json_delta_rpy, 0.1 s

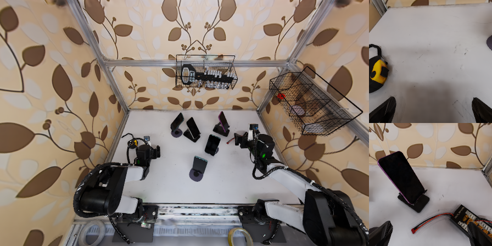R 382 -286 159, 94 6 -35, 6 -100 0, 93. L 350 294 50, 84 10 -54, 8 -99 -6, 93. Camera -58 64 798, 64 1 -77, 1 -100 0

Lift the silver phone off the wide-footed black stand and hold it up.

{"right": {"position": {"x": 5.8, "y": 15.7, "z": 13.0}, "rotation": {"roll": -0.8, "pitch": 1.9, "yaw": 3.8}}}
